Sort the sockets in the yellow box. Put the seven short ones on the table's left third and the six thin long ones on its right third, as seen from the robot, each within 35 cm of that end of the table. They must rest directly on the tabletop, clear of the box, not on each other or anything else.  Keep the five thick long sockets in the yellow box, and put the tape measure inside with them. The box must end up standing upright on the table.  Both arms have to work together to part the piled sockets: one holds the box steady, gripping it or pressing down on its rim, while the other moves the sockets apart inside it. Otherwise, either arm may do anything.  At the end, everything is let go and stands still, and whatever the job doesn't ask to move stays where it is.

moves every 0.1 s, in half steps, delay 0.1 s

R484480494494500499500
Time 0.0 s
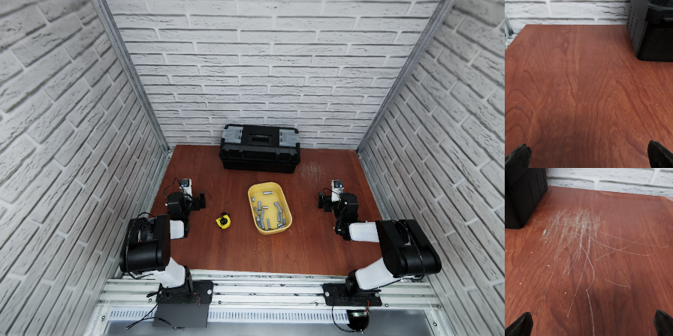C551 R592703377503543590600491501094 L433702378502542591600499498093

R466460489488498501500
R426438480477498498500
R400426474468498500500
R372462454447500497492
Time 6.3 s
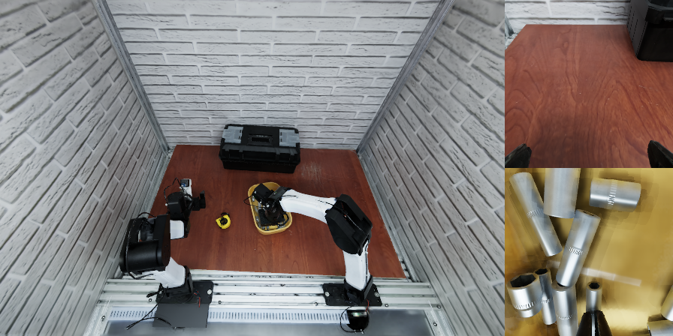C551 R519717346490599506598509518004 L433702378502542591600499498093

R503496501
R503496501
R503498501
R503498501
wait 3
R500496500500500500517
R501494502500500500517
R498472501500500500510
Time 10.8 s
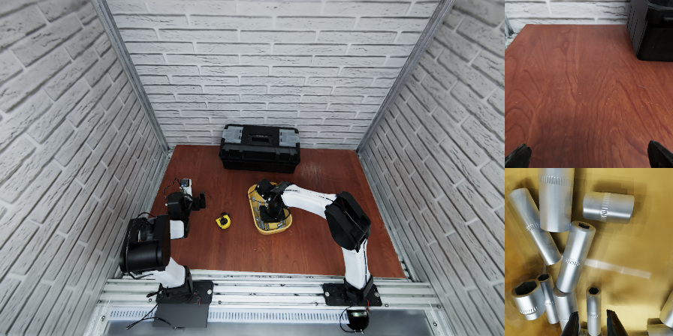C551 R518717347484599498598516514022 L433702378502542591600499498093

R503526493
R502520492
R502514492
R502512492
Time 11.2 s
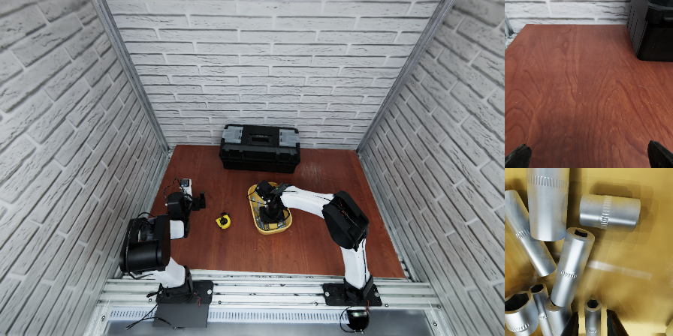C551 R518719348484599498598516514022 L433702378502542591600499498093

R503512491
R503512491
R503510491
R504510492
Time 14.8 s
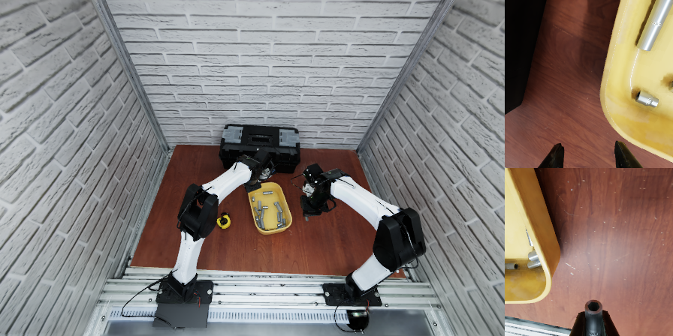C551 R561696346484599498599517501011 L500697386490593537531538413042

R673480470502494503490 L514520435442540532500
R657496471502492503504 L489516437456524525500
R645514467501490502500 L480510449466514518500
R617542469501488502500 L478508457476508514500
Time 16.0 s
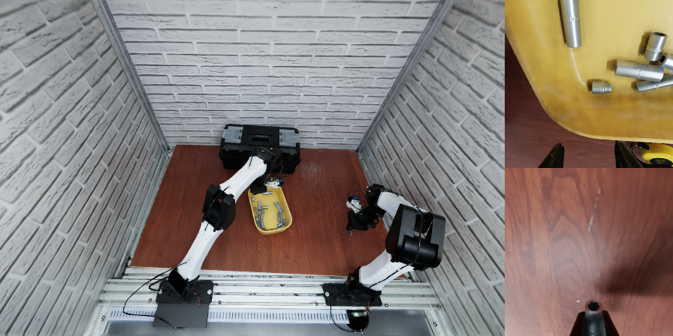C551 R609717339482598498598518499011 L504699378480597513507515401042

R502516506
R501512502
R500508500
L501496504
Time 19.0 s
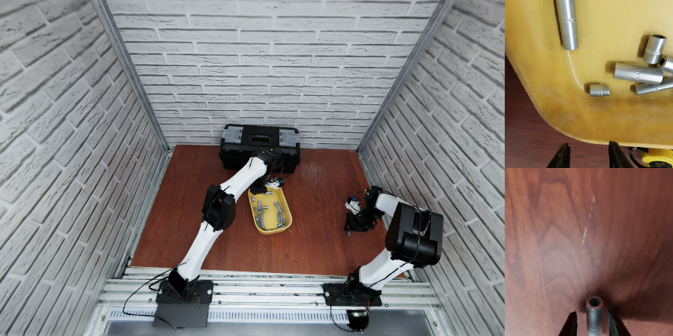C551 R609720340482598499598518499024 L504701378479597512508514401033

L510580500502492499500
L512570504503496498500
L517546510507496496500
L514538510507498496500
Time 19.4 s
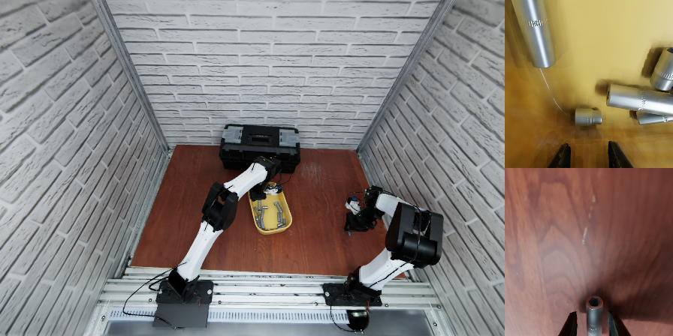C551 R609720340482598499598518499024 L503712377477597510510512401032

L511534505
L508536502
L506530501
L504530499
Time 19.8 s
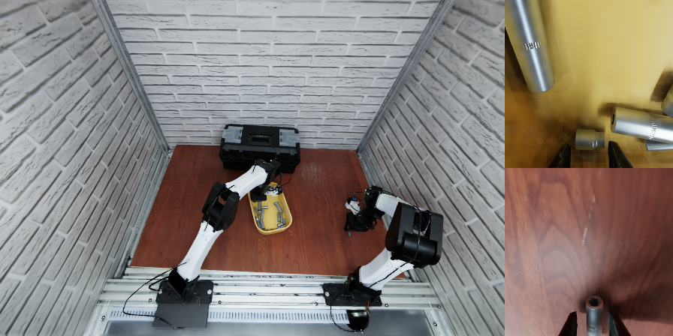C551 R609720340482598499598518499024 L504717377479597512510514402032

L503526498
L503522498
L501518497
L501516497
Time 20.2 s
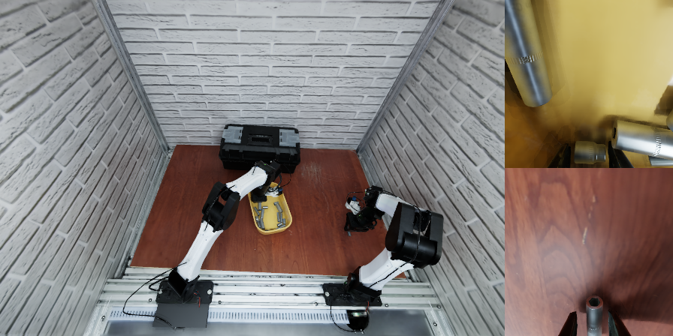C551 R609720340482598499598518499024 L505718378480597512510515402032

L499516496
L499516496
L499516496
L499516496
L499514496
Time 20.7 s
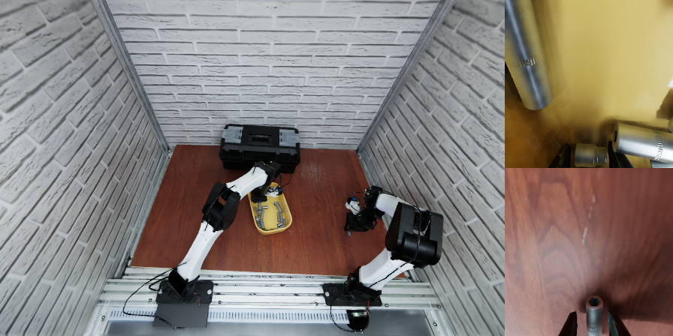C551 R609720340482598499598518499024 L505719378480597513511515402032

L499512496
L498510497
L498510497
L498510497
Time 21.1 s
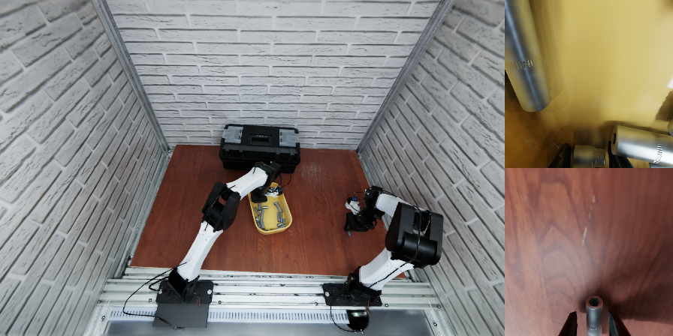C551 R609720340482598499598518499024 L505719378480597513511515402032

L499508498
L499506498
L499506498
L499506498
L500506500
L500506500
L498504501
L498504501
L500504500
L500504500
L500504500
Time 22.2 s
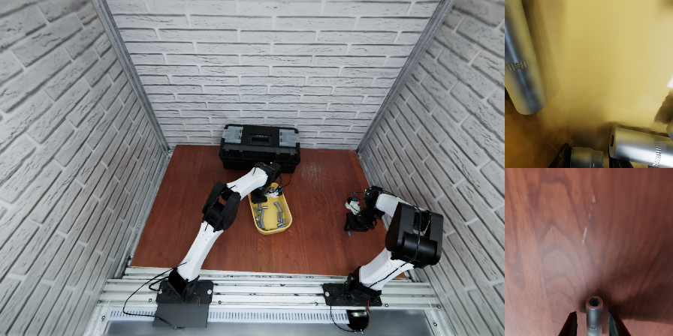C551 R609720340482598499598518499024 L505720377480597512511515402032

L500504500
L500504500
L500504500
L500504500500500500485
L500504500500500500485
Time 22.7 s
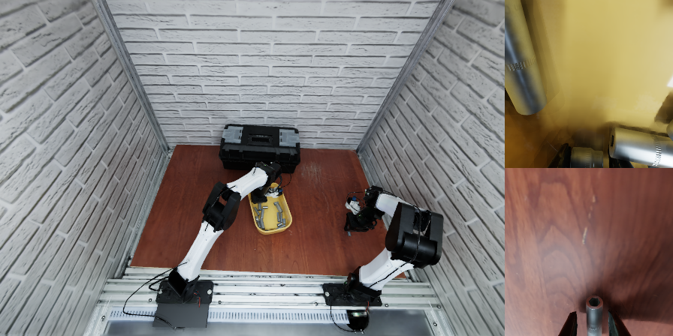C551 R609720340482598499598518499024 L505720377479597512511514402029

L498504501500500500491
L499502503500498500495
L499502503500498500495
L499502503500498500495
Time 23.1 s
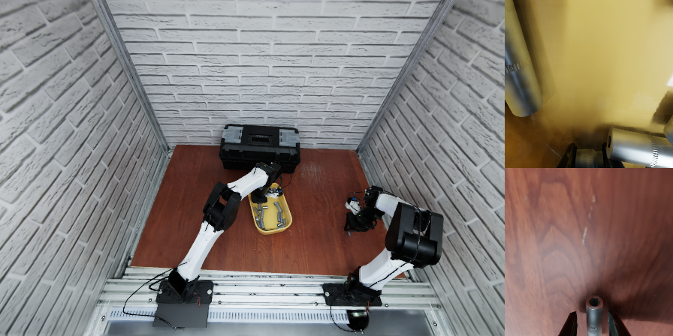C551 R609720340482598499598518499024 L505720377479597512511514402022

L498502501500500500505
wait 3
R500484500 L500488500
R500468500 L503472501
R483434500504502502500 L507440503
R466404504509506503500 L509406503
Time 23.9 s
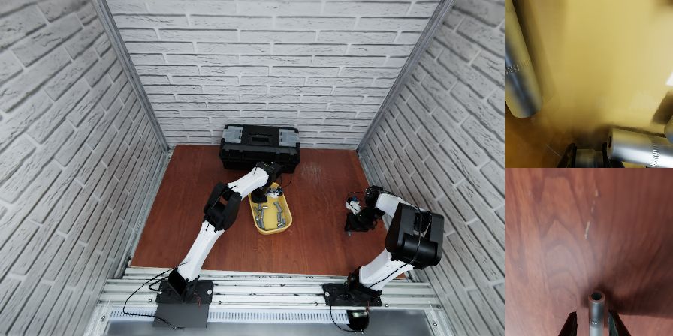C551 R609718339482598499598518498024 L505720377478597511511513402022

R421386501517512508500 L507372500503500498500
R381384496522518514500 L502354492503500498500
R342408488525524522500 L491364480505500497500
R325436483526532528500 L481382472505500497500
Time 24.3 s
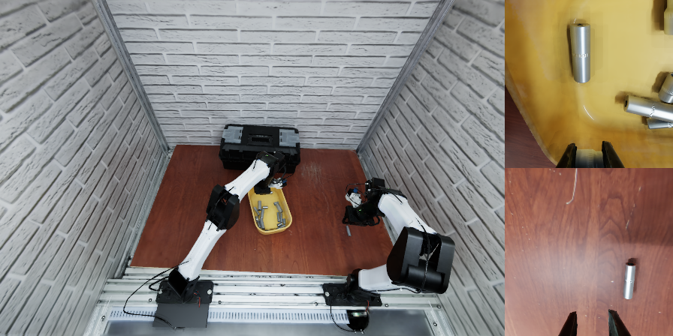C551 R598700341481597514598520498024 L509704382483597516512519402022

R318474481524538532518 L455416455497490499500
R321492496526544535518 L441416455496480498500
R339496515530548533510 L410416445497462495500
R356492530531550532500 L386420442498448494500
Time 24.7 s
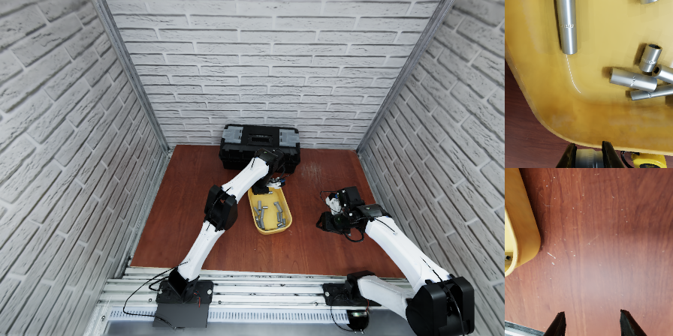C551 R568696333469592525594533494042 L504700376478597511515514402022

R394484543531548528500 L358432432500430490500
R422480548530542523500 L356436433508420487500
R458478548524534518500 L351444427513412487500
R478482542519526511500 L353448426517408486500
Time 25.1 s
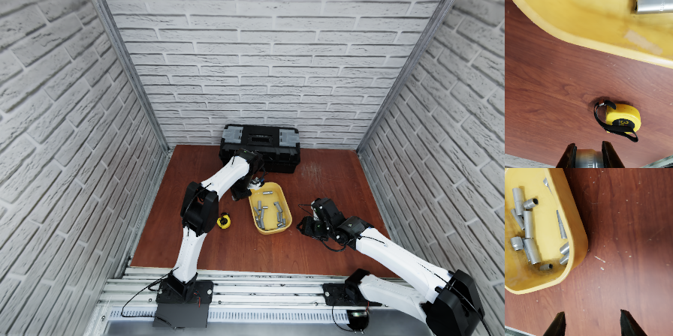C551 R551697332464585538588544484042 L480696364474596496546509412022

R489486534514516507500 L352460424518406490500
R494490526511510502500 L352470424515406494500
R495494521510506500500 L362496429515414497500
R493494519510504500500 L371522430513420501500
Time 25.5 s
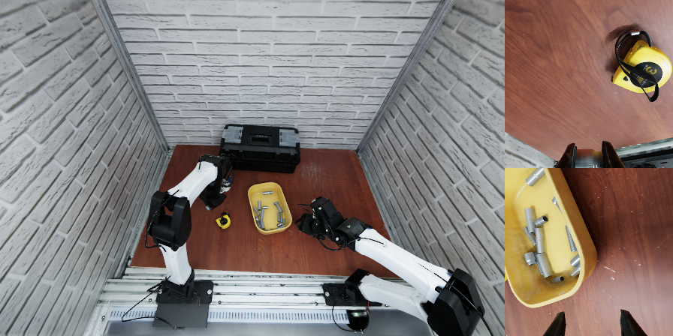C551 R550695335465583543585548479042 L454695352477596487582511443022

R493496514507502500500 L393548442513434501500
R495498511 L412562456514444503500
R498500504 L444564482518462502500
R498500501 L468562500520476501500
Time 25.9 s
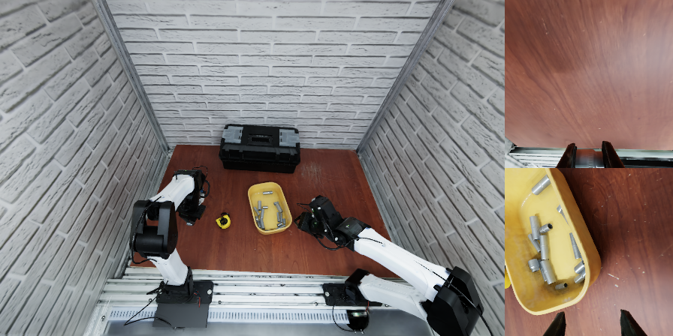C551 R549695337465581547585548479042 L435707339481595476596513475022

L487544516520488501500
L493532519517494500500
L495522518514496500500
L495518511512496499500
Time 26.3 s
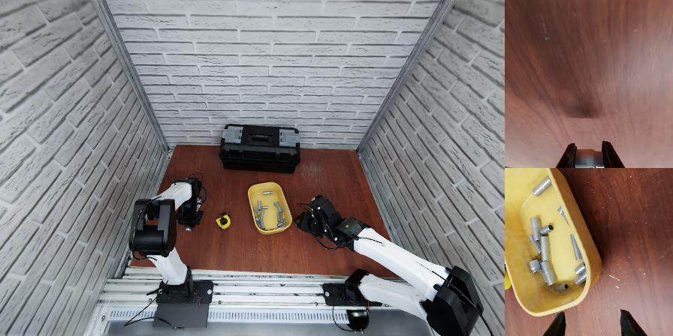C551 R549695337465581547585548479042 L433716339482596479597514482022

L496512505509496499500
L496508505507496500500
L497502502506496501500
L497498502506496501500
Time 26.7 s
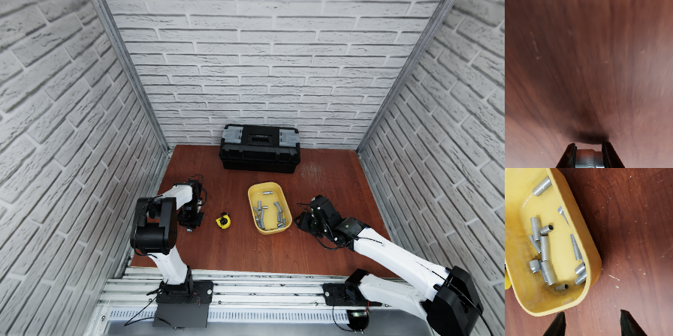C551 R549695337465581547585548479042 L433720340482597481597515483022

L497494499
L496490498
L496490498
L496490498
L496490498
L496490498
L496490498
L496490498
R496508505500500500488 L496490498504498499515
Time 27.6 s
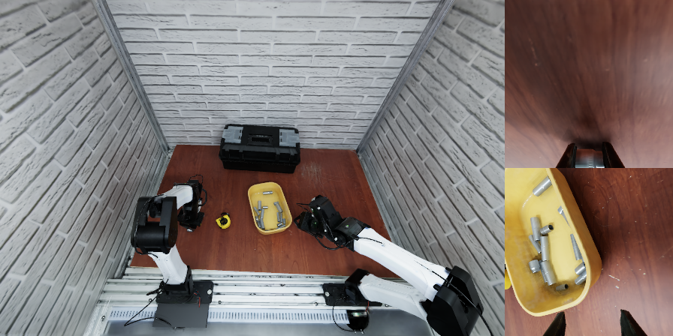C551 R549695337465581547585548479042 L433721340482597482597515483022

R494516509500500500488 L496490498504498499515
R486532519500498500493 L498490497504498499510
R479542529 L507492496
R473548535 L507472496
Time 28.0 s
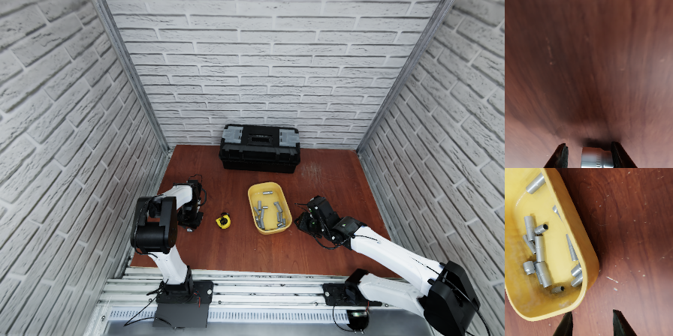C551 R548698338467583545586546478031 L431721341479596482597518483036

R469544540508498504500 L509452496
R471530539509498506500 L529412497
R473518535510498508500 L552372501505500497500
R481506525509498506500 L593356505508500497500
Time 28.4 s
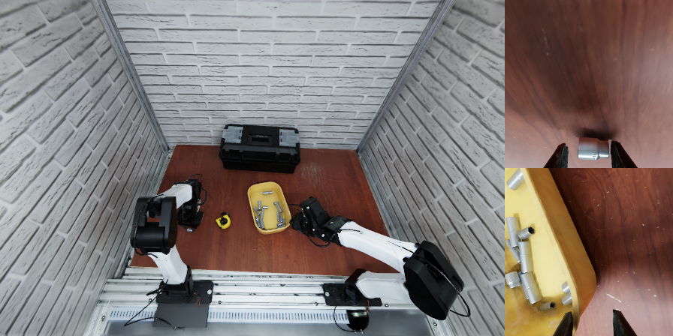C551 R545706342467583544586546478031 L433717341480596481597516483036

R490504514505498504500 L622362495505498497500
R494498509505498504500 L651404477499496496506
R494498506505498504500 L666438470495492496506
R496498505 L677466472493490497500
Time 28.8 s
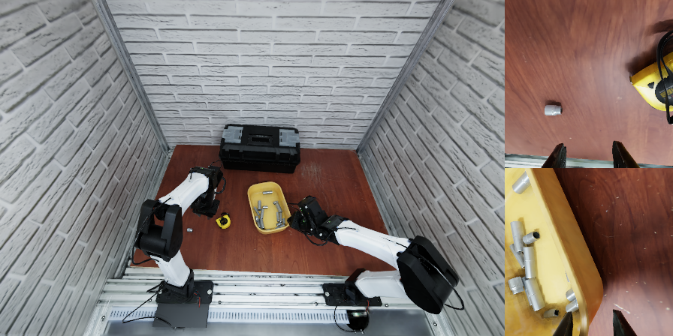C551 R544707344466582546586547479031 L455700346481597488596516478040

R498500504 L681478479494486499500
R498498504 L679476485498486497500
L674472489501486497500
L649470488501486497500
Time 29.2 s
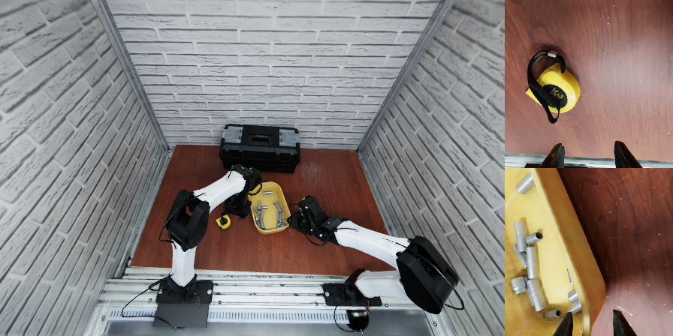C551 R543707344465581546585548481031 L487701345481597487596515475041

L628472486499486498500
L584472482497488502500
L554472483497490502500
L518470480495492503500
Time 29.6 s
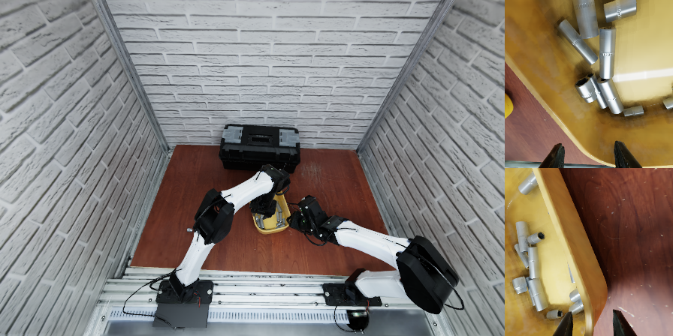C551 R543707344464581547585549481031 L510702346484598489597514478041

L498468482495494503500
L489468483497496502500
L490470485
L492470488
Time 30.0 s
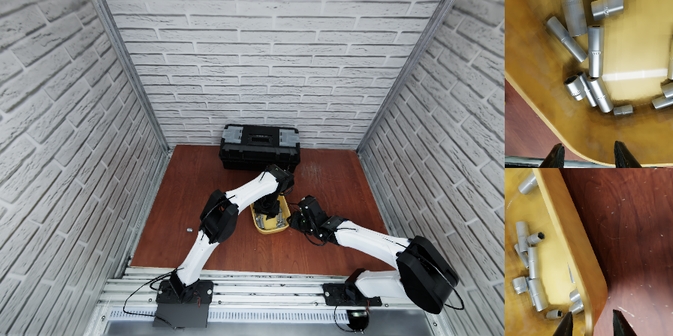C551 R543707344464581547585549481031 L512702346482598487597515480041

L492470488
L493472490
L497476492
L499478496
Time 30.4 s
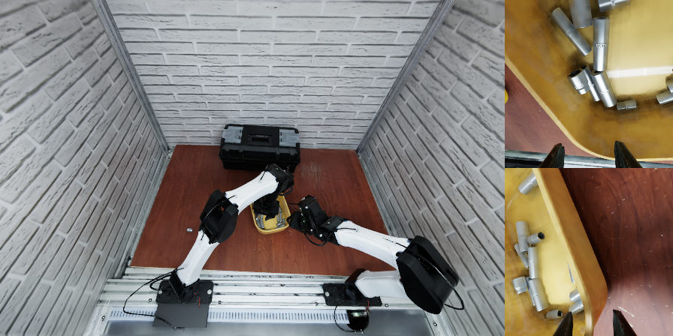C551 R543707344464581547585549481031 L511701344481597485597516481041

L502480499
L503482501504500495500
L504488502
L502494503
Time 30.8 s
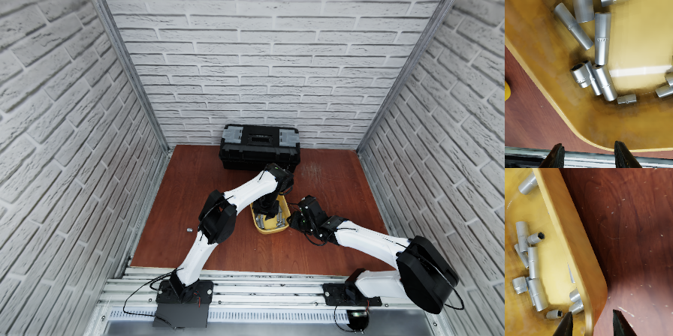C551 R543707344464581547585549481031 L511699344482597486597515481042

hold
L501504502
L501504502
L501504502
L501504502
L501504502
L501504502
L501504502
L501504502
L501504502
L501504502
hold
R502500499500500500476
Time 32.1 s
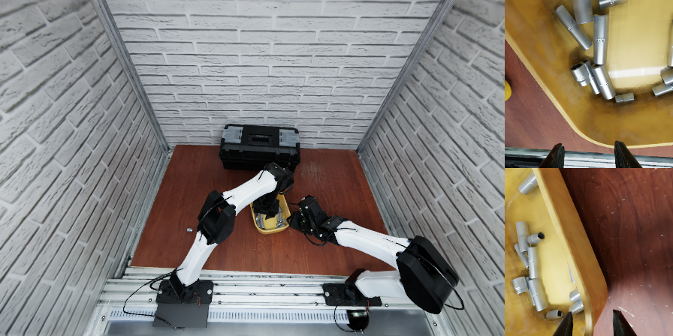C551 R543707344464581547585549481031 L511698344483598486597514481042

R502502499500500500476
R502500499500500500489
R505506497
R505506497
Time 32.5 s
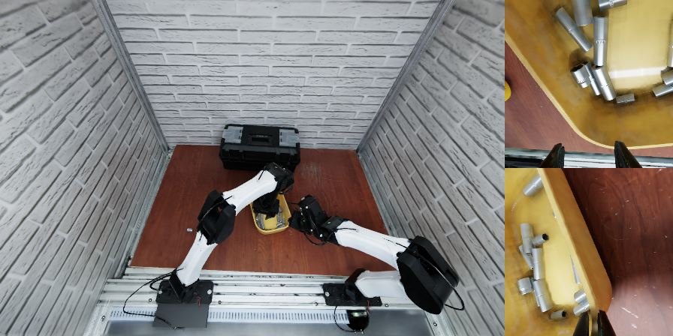C551 R542706345463580547585550482008 L511698344483598486597514481042

R505506497
R505506497
R505506497
R505506497
R505506497
R505504497
R505506497
R505506497
R505504497
R505504497
R505504497
R503504498
R503504498
R503504498
R503504498
R503504498
R503504498
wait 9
L501500497498490501460
L499500496495482503460
L500500493495466503481
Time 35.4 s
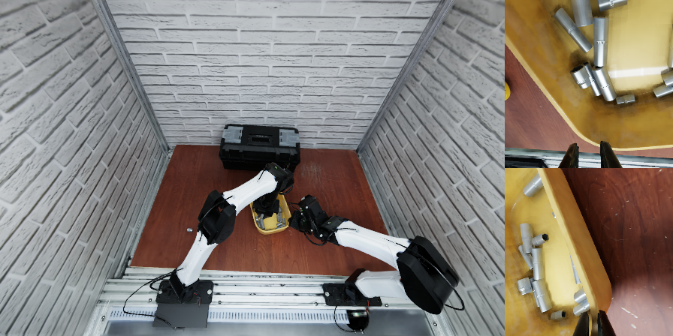C551 R542707345463580547585550482008 L511698344483597486597515482010

L499496488495452503500
L497508485493444507500
L495522486490440510500
L492550488486452515500
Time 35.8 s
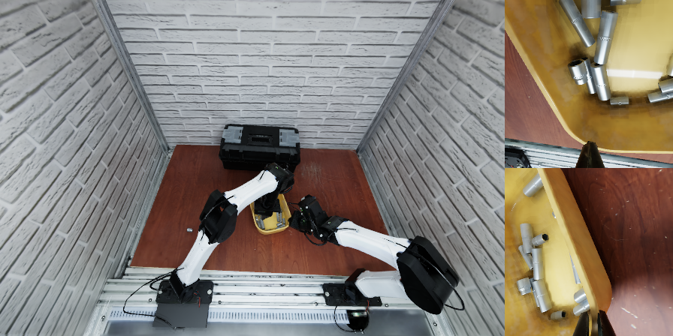C551 R542707345463580547585550482008 L513699343485597481599515500000

L490570490483464518500
L492572491488478515500
L493564493494486509500
L496544498498490504500
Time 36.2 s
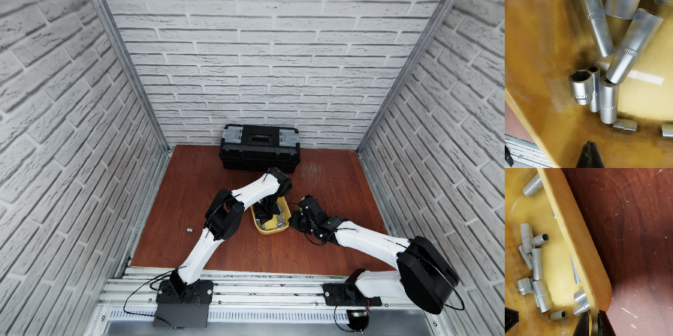C551 R542707345463580547585550482008 L512710342480594472596524514000

L499530503500494500500
L501524504
L496522501
L493520497
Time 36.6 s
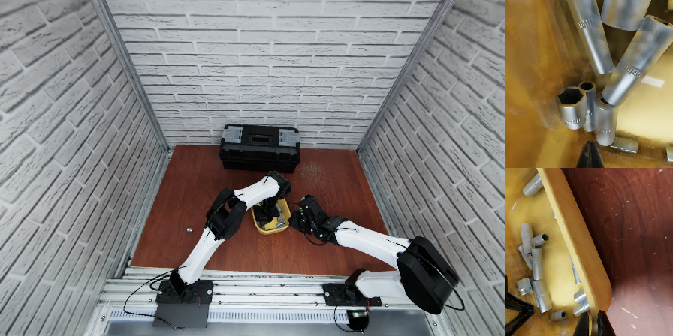C551 R542707345463580547585550482008 L512714342481594472596524515000

L493518497
L493516497
L493514497
L493510497
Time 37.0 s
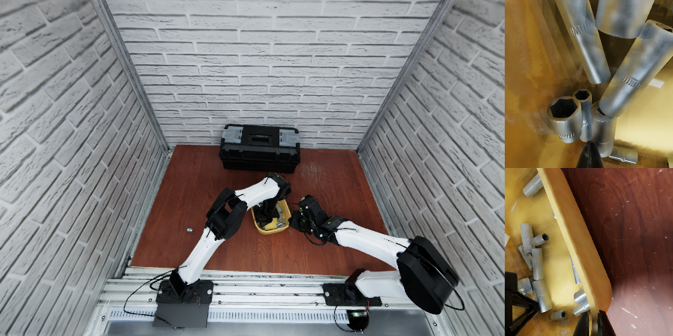C551 R542707345463580547585550482008 L512716342481594472596524515000

L493508497
L493506497
L493506497
L493506497
L493506497
L494504499
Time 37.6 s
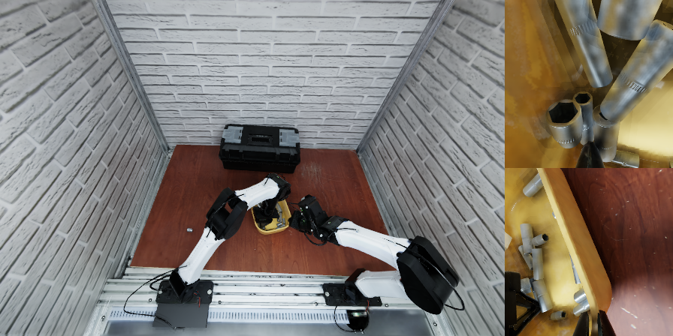C551 R542707345463580547585550482008 L512717341481594472596524516000

L496500501
hold
L508504502501498494500
L521506503504498488500
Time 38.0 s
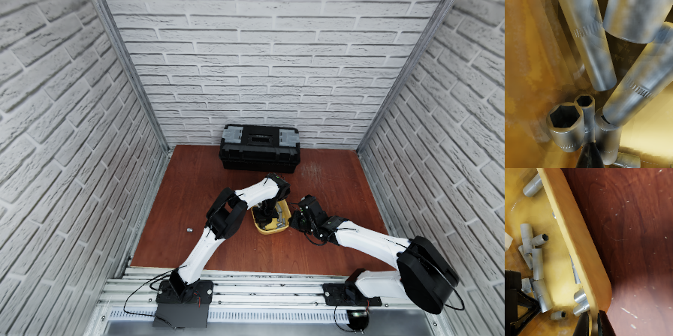C551 R542707345463580547585550482008 L512718341481594471595524517000

L533512506505498482500
L543518510508498476500
L554518512509498470500
L563518511509498467500
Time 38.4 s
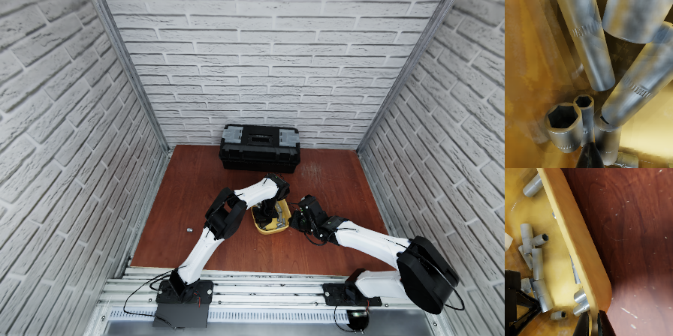C551 R542707345463580547585550482008 L513718341485595471596521519000

L564516512509498467500
L562500513510498469500
L555498513510498472500
L552498513509500474500
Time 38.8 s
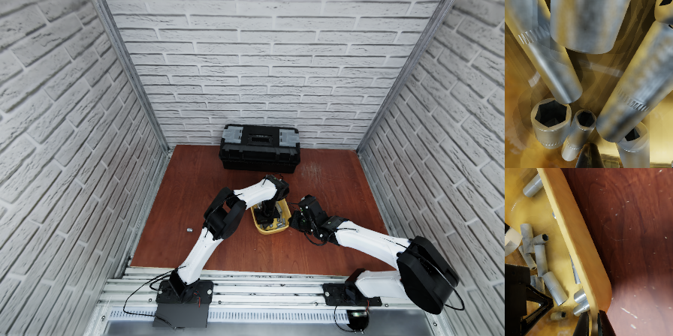C551 R542707345463580547585550482008 L516720342493596472597513522000

L546498515510502479500
L543498514509502482500
L541478514509504482500
L539456515510504483500
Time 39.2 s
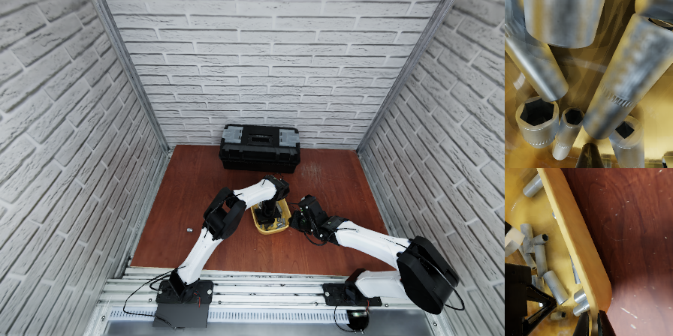C551 R542707345463580547585550482008 L517720342496596471597510523000

L539418515510504483500
L532380512510504486500
L522368504507512486500
L511372498504520485500
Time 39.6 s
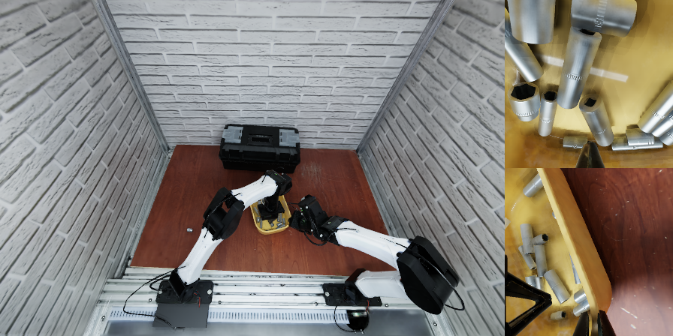C551 R542707345463580547585550482008 L523710346503597476597502523000

L505404497503542476500
L506430506505562465500
L510450518512586451500
L515454533521602438500
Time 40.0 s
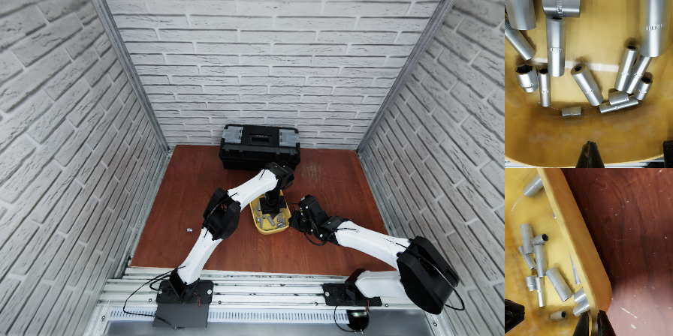C551 R542707345463580547585550482008 L524704346507596474600494506000

L522456543532616425500
L531452549539624415500
L538450549549626411500
L542448551556626411500
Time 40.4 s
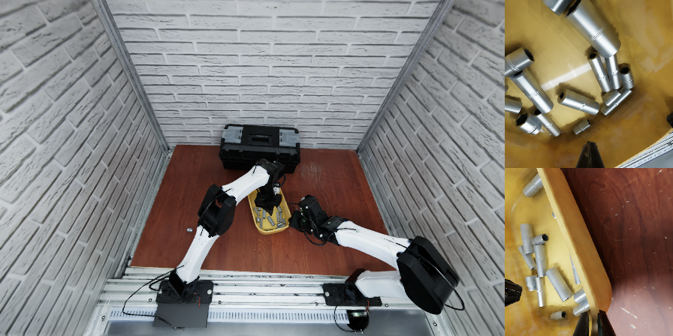C551 R542707345463580547585550482008 L523705352521593471585468459000

L541448547559614416500
L544446543560604421500
L538446535552584434500
L536442529545566445500
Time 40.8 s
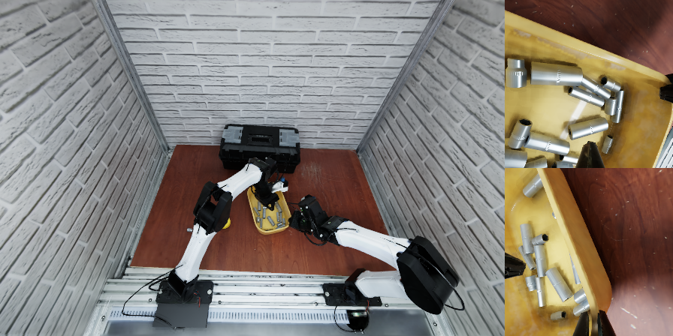C551 R542707345463580547585550482008 L525705357538588472542457420000

L532444519535544459500
L528448513528528469500
L524450510520518477500
L520450508515512480500
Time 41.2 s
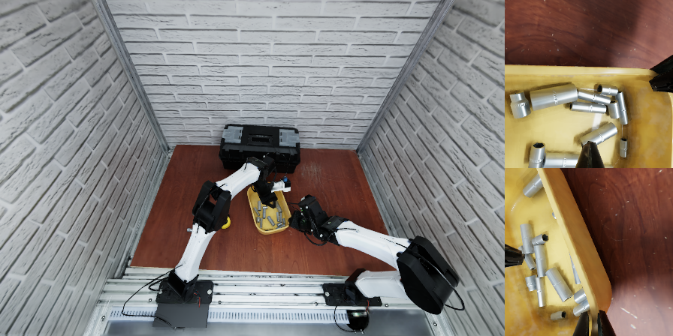C551 R542707345463580547585550482008 L527705359544586472520461410000

L520448508514510481500
L520448508514508481500
L518452509513506484500
L513458508511504488500
